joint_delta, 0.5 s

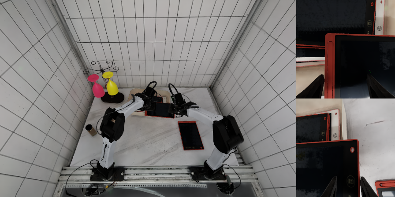R joints 26 101 70 -27 8 36, 406 -134 110, 53 11 -84, -16 -96 -22, 37. L joints -32 121 99 -45 -4 -28, 430 43 102, 36 -18 -91, -12 -98 15, 68. Camera -119 51 892, 63 0 -77, -1 -100 -1

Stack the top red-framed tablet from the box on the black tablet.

R505479447599432487500 L478477453581529486499
